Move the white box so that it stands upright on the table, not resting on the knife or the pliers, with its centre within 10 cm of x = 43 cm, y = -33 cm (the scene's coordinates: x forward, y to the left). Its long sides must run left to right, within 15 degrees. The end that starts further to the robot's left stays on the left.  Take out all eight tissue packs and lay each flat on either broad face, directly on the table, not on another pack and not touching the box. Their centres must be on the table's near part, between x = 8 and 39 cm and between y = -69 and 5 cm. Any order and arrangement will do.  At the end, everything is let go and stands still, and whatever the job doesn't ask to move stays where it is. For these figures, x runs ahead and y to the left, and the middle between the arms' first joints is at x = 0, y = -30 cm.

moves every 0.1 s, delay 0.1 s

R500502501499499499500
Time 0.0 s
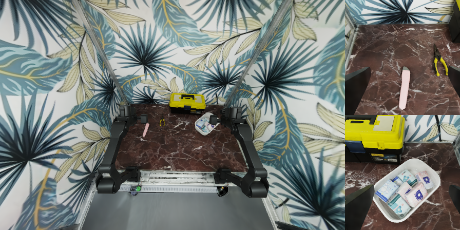C552 R586651362499563578600502500086 L436652364503564577600498498087

R501506504496496497500
R503512508493493494500
R505518512490490492500
R506523514487486491500
R508527516486483491500
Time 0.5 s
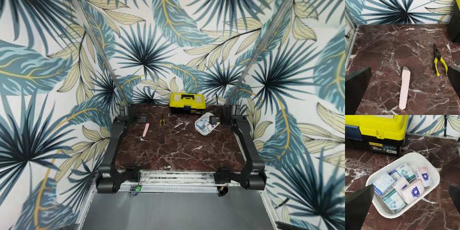C552 R587657366496571570599495511086 L436652364503564577600498498086

R509531516485481492500
R510532515486480494500
R511533513486480496500
R511532512488480498500
R511530510490481499500
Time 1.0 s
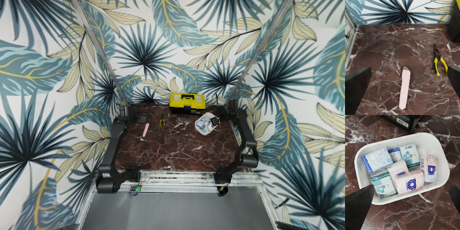C552 R592673373484587546589492545086 L436652364503564577600498498086

R510526507492483501500
R508522505493486502500
R506517504495490502500
R504510502497494501500
R502502501
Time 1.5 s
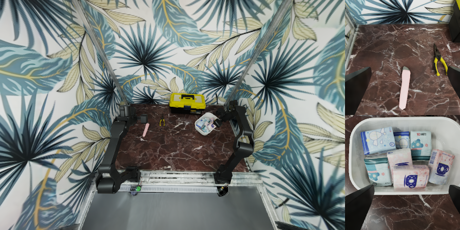C552 R597684375472591530575502566086 L436652364503564577600498498086

hold
hold
hold
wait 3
R500506501501500501500
R499512502
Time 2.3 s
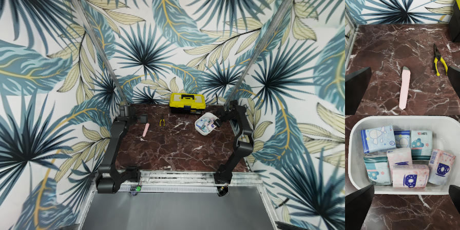C552 R597685376471591529574502567086 L436652364503564577600498498086

R500516502500499502500
R500515501
R500515501500500502500
R500515501500499502500
R500511501
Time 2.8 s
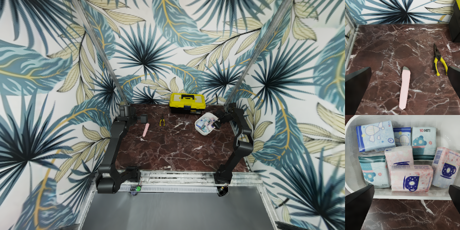C552 R597692376468590529574504567086 L436652364503564577600498498086

R500512501
R499514502500500502500
R499516501
R499515501500499502500
R500515502
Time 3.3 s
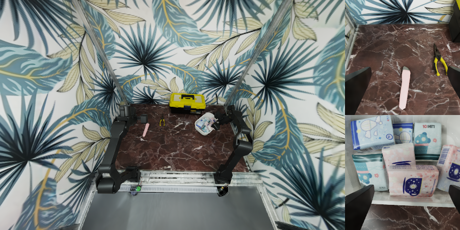C552 R596698377466589529573506568086 L436652364503564577600498498086

R500515502500499502500
R500512501
R497511502
R495513504
R494514505
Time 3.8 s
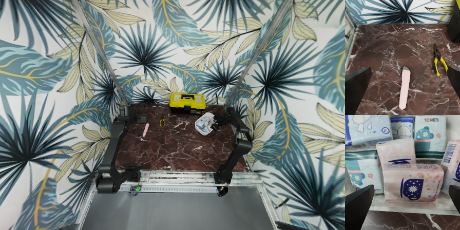C552 R596705378464589529572507569086 L436652364503564577600498498086

R495513504
R497510502
R498507502
R499504501500500500478
R499502500500500500478
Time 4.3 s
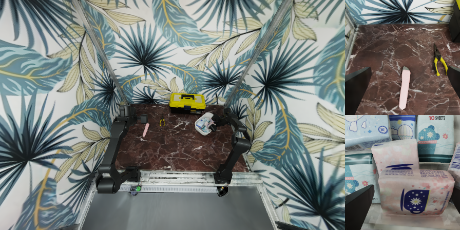C552 R594709380464588529572507569080 L436652364503564577600498498086

R500501500500500500491
hold
hold
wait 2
R500494500
R500488500
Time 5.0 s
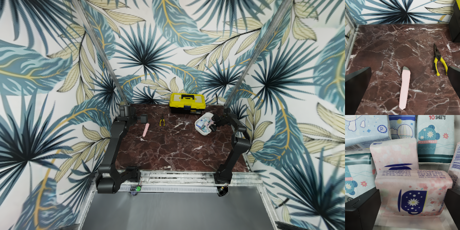C552 R594710380464588529572507569066 L436652364503564577600498498086

R500485500
R500485500
R500489501
R500489500
R500487500
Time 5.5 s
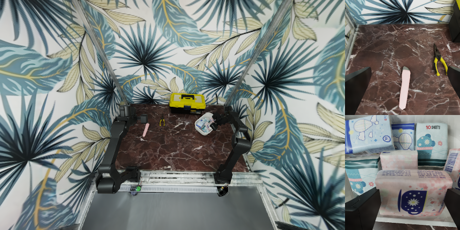C552 R594703380463588529572507569066 L436652364503564577600498498086

R500485500
R500484500
R500486500
R500487500
R500487500
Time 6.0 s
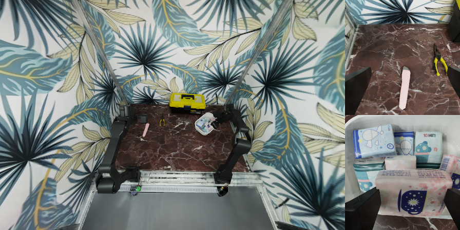C552 R594697380463589529572507569066 L436652364503564577600498498086

R501485500
R500484500
R500485500
R500492500
R501497501
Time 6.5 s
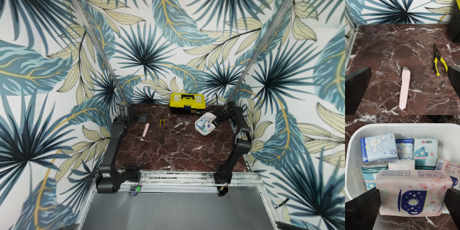C552 R594690380463588529572507569066 L436652364503564577600498498086

hold
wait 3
R500504495497502499500
R499513481490507497500
R498525462481513493500
R500531445475519489500
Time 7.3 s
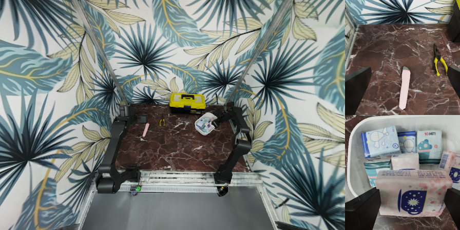C552 R594693375468592523577511563066 L436652364503564577600498498086

R503532434473521485500
R507527431475521482500
R508521435478518481500
R509514447483514483500
R506508467490509488500
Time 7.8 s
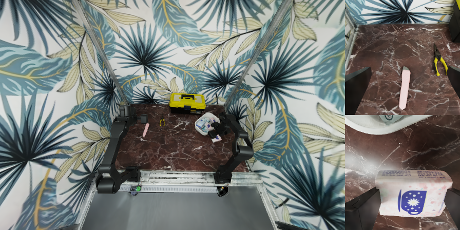C552 R595705344497599488595506530066 L436652364503564577600498498086

R503503487497503495500
R500501497
hold
hold
hold
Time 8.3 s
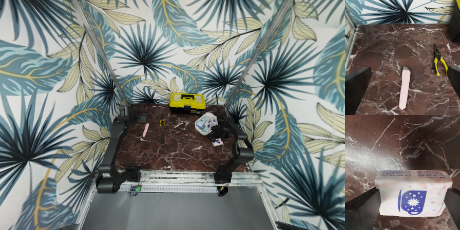C552 R596707338504598482597501525066 L436652364503564577600498498086

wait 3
R500506500
R500512500
R500515500
R500515500
R500515500
R500515500
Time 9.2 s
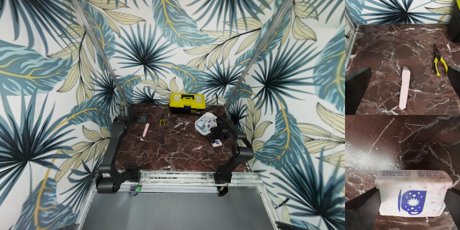C552 R596712338504598482597501525066 L436652364503564577600498498086

R500515500
R500513500
R500509500
R500507500
R500504500500500500519
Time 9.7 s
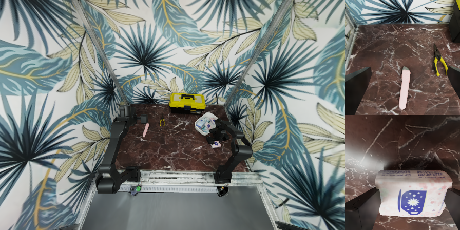C552 R596718338504598482597500525066 L436652364503564577600498498086

R500502500499500500519
R500501499499500500510
hold
hold
hold
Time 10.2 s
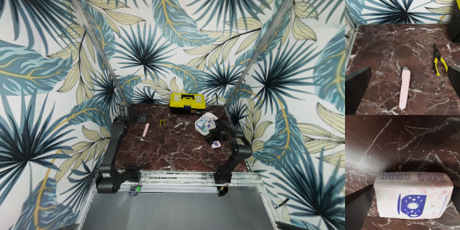C552 R596719338504598482597501525085 L436652364503564577600498498086

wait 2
R500494501
R500488501
R500485500
R500485500
R500485500
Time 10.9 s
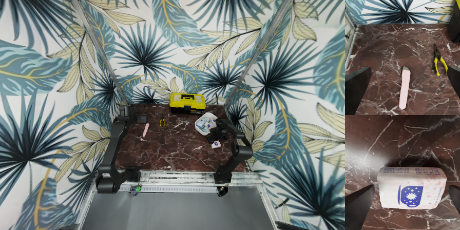C552 R596714338504598482597501525085 L436652364503564577600498498086

R500489499
R500489500
R500487500
R500484501
R500485500
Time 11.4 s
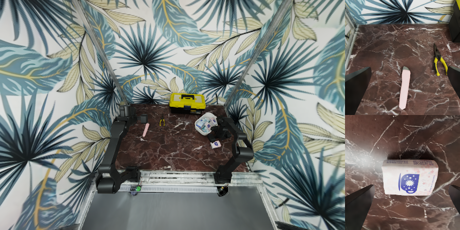C552 R597708338504598482597501525085 L436652364503564577600498498086

R500486500
R500489499
R500494500
hold
hold
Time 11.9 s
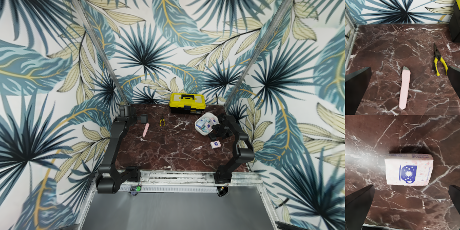C552 R597703338504598482597501525085 L436652364503564577600498498086

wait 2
R498500505501498501500
R491498521504493504500
R484496540507486508500
R475494556510478511500
R468494564512474513500
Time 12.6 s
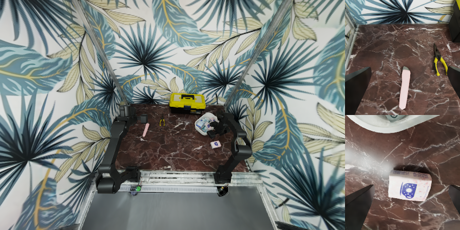C552 R592702349499599489592506538085 L436652364503564577600498498086

R463493566513472513500
R462494561513472512500
R464495553513475510500
R470497540510480508500
R480498524507487505500
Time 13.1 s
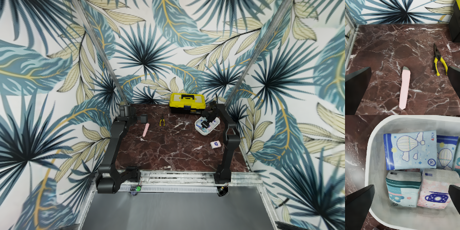C552 R575700379479598505564509577085 L436652364503564577600498498086

R492499509503495502500
R498500501
hold
hold
hold
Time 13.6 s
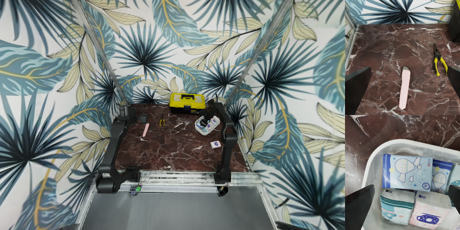C552 R572700383476597507557508581085 L436652364503564577600498498086

hold
R499505501
R498512501
R497515501
R497514501
R497515502
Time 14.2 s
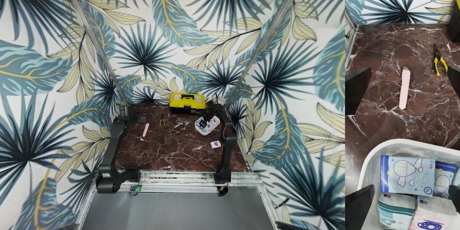C552 R571704383476597508558508581085 L436652364503564577600498498086

R497515502
R496514502
R496513501
R497510501
R498508500
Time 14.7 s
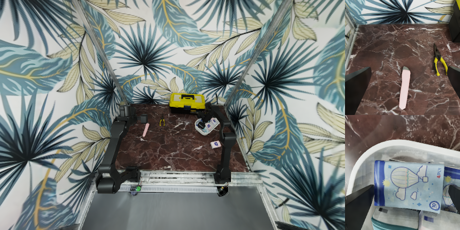C552 R569711384476597508558508581085 L436652364503564577600498498086

R499503500500500501479
R500502500499500500479
R500501500500500500492
hold
hold
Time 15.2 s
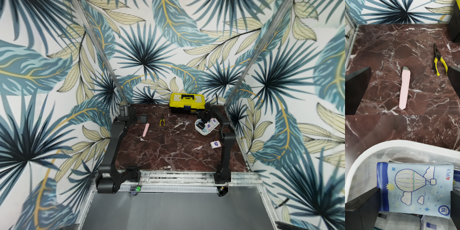C552 R569712384476597507557508581065 L436652364503564577600498498086

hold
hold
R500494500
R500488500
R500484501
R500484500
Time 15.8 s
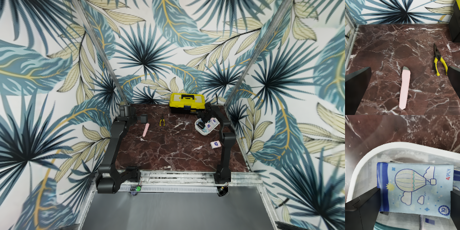C552 R569709384476597507557508581066 L436652364503564577600498498086

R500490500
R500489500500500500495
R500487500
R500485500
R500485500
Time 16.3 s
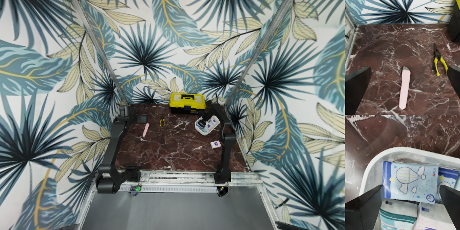C552 R569703384476597507558508581064 L436652364503564577600498498086

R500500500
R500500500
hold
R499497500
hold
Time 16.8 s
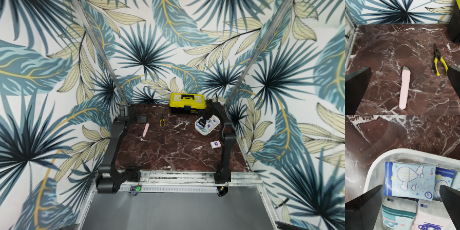C552 R569701384476597507558508581064 L436652364503564577600498498086

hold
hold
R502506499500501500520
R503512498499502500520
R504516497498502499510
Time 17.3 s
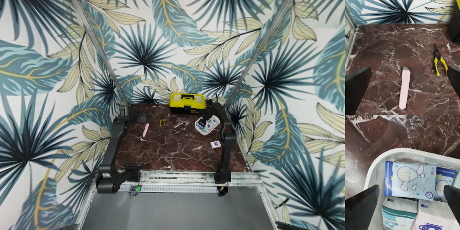C552 R569702384476597507558509581081 L436652364503564577600498498086

R503510498
R499509499
R497512501
R496515501
R497514501
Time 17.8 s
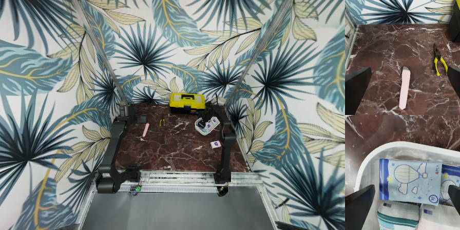C552 R569708383476597507559509580084 L436652364503564577600498498086

R498511500
R498507501
R498503500500500500480
R499502500500500500480
R500500500500500500492
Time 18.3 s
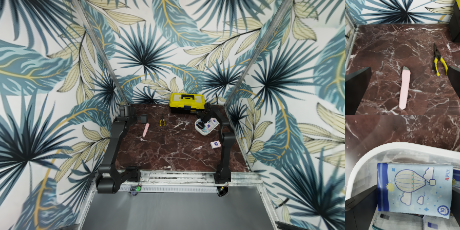C552 R569712384476597506560509580068 L436652364503564577600498498086

hold
hold
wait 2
R500494500
R500488500
R500485500
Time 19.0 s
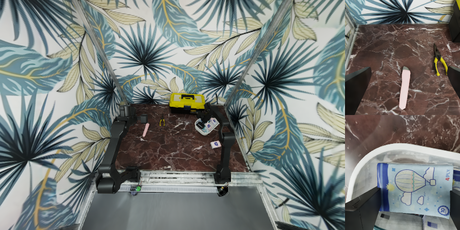C552 R568711384476597506560509580065 L436652364503564577600498498086

R500484500
R500490500
R500490500
R500487499
R500485499
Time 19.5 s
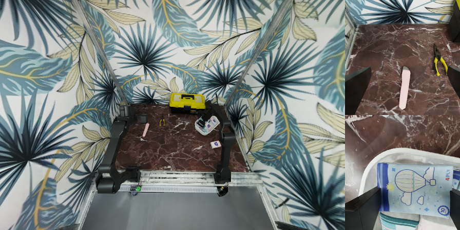C552 R568704384476597507560509580065 L436652364503564577600498498086

R500485500
R499486500
R501491501
R500497500
hold
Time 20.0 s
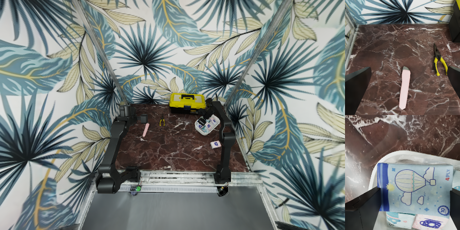C552 R568698384476597507560509580065 L436652364503564577600498498086

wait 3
R500500499
R500499495500503500500
R499496489500507499500
R499495483499511499500
R499494478499514499500
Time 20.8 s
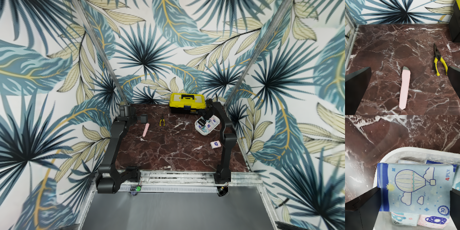C552 R568698382477597507563509577065 L436652364503564577600498498086

R500495474499517499500
R500497469499520498500
R500499465500521499500
R502501461500521499500
R503504460501522500500
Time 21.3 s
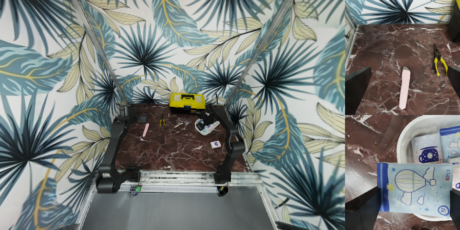C552 R568695366484598513585508552065 L436652364503564577600498498086

R504507460501522500500
R505511460501521500500
R505513462502520501500
R506514466502519501500
R505513470501516501500
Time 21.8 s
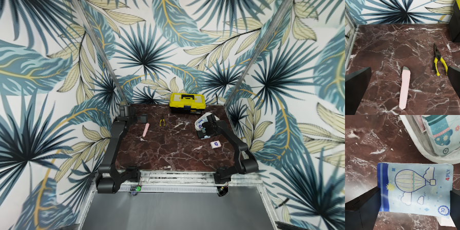C552 R570700346490598520598506518065 L436652364503564577600498498086

R505512475501513501500
R504510482502509501500
R502506490501506501500
R501502496
hold
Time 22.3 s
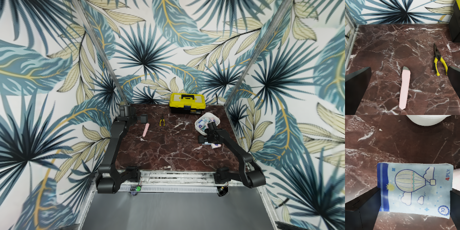C552 R572704337493597523600507501065 L436652364503564577600498498086

hold
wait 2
R500506500
R500512500
R500515500
R499515500
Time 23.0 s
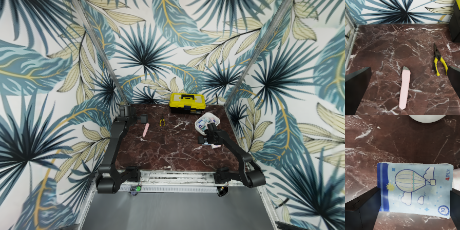C552 R572707336493597523600508500065 L436652364503564577600498498086

R499511501
R500511501
R500512501
R500515500
R500515500
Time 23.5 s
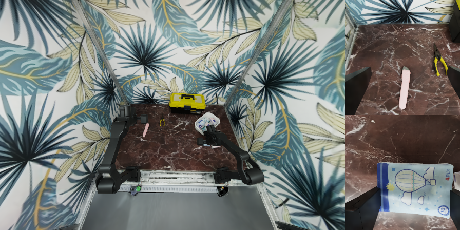C552 R572714336493597523600508500065 L436652364503564577600498498086

R500512500
R500508500
R500505501
R500504500500500500521
R500501500500500500521
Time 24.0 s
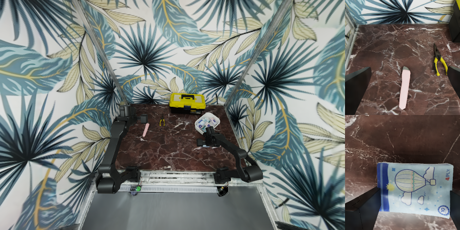C552 R572718336493597523600508500070 L436652364503564577600498498086

R500500500500500500510
hold
hold
hold
hold
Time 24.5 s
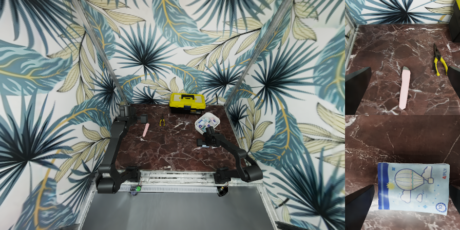C552 R572718336493597523600508500086 L436652364503564577600498498086

hold
R500494500
R500488500
R499484501
R500486500
R500486500500500500473
R500485500500500500473
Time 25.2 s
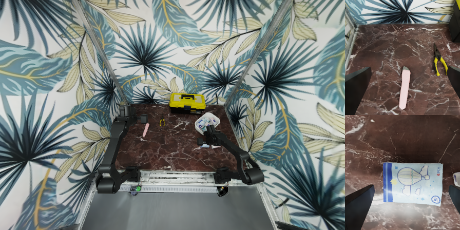C552 R572713336493597523600507500079 L436652364503564577600498498086

R500485500500500500487
R500485500500500500508
R500485500
R499485501
R500492500
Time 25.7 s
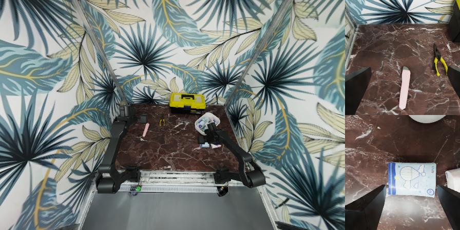C552 R572705336493597523600507500059 L436652364503564577600498498086

R500497500
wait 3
R500500501500499500500
R500498506501497500500
R501496512500494500500
R502494519501491500500
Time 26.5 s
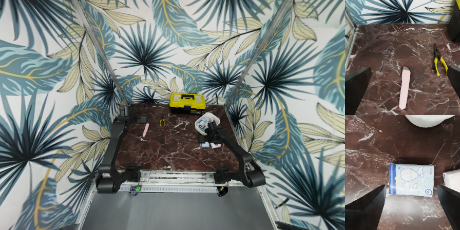C552 R572703338492597523600507502059 L436652364503564577600498498086

R504494523501488500500
R506494527501486501500
R508494531501484501500
R510494533502483501500
R512495534503482501500
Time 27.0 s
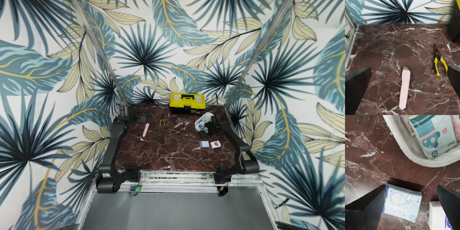C552 R575701351486596522596508525059 L436652364503564577600498498086

R515497535504482501500
R518499535504483500500
R519500533505484500500
R520501530505485501500
R519502527505485501500
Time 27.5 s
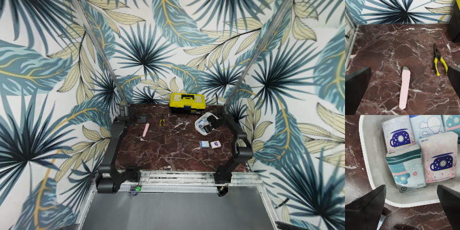C552 R584700368478594524585507552059 L436652364503564577600498498086

R518502523505487500500
R516502519504490500500
R511502514503492500500
R507502507502496500500
R503502503
